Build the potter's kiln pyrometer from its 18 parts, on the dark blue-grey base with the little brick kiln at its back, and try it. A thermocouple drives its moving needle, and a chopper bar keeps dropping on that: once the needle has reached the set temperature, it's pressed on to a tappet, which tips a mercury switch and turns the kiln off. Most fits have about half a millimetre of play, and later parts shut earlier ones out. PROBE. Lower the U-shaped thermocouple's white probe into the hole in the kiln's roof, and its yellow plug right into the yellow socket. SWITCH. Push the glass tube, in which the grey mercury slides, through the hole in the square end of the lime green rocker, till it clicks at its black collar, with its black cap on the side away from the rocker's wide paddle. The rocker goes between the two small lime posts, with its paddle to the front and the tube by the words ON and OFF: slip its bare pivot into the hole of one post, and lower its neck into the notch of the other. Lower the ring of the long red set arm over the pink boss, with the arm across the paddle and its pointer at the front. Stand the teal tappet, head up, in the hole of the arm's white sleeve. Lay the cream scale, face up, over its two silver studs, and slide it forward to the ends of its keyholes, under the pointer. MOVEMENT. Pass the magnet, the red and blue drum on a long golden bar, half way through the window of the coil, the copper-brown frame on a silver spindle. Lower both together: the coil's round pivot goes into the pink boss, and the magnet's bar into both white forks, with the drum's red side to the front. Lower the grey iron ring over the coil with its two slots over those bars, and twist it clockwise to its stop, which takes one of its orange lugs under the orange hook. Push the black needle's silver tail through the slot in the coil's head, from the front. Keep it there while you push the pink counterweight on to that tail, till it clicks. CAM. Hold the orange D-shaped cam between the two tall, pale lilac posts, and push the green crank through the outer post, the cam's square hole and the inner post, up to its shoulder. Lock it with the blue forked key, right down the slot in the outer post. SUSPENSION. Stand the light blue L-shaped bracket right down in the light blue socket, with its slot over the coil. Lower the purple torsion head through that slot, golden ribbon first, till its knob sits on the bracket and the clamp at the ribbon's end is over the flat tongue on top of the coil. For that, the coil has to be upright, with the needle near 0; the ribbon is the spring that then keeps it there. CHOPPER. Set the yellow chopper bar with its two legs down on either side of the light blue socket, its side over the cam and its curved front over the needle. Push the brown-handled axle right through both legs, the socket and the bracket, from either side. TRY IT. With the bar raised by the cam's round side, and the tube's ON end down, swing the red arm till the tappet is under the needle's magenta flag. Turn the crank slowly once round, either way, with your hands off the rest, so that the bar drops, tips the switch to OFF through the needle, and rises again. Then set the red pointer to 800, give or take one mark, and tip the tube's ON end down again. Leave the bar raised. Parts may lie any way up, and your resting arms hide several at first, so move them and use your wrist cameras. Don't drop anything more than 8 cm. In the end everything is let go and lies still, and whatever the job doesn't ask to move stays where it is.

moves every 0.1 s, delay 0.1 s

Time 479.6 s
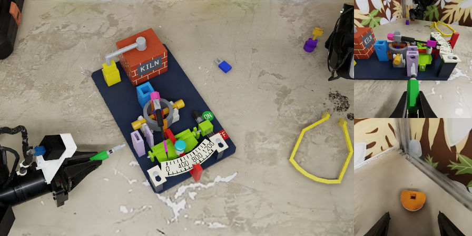C563 R619672394558552562574497433067 L466659312586526544546497411015

R504508510500497501500
R506511512499497501500
R506514512498497501500
R503513508497496501500
R501512506497496501500
